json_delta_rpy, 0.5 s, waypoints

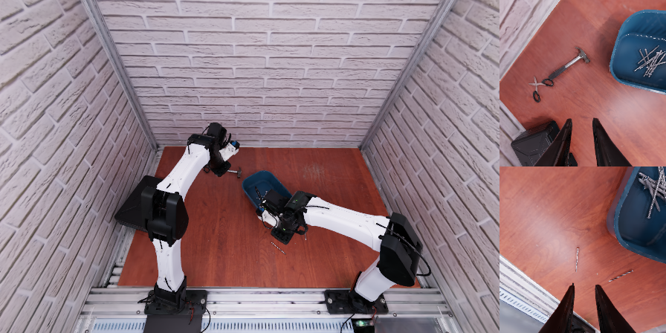R 200 -61 106, 8 4 -100, 82 -58 4, 27. L 446 178 178, 34 -9 -94, -67 -73 -17, 28. Camera -115 71 882, 64 -1 -77, -1 -100 1

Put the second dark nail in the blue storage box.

{"right": {"position": {"x": -18.4, "y": 2.7, "z": -42.4}, "rotation": {"roll": 2.9, "pitch": -2.3, "yaw": -6.4}, "grip": 0.31}, "left": {"position": {"x": 0.0, "y": 0.0, "z": 0.2}, "rotation": {"roll": 0.0, "pitch": -0.1, "yaw": 0.0}, "grip": 0.32}}
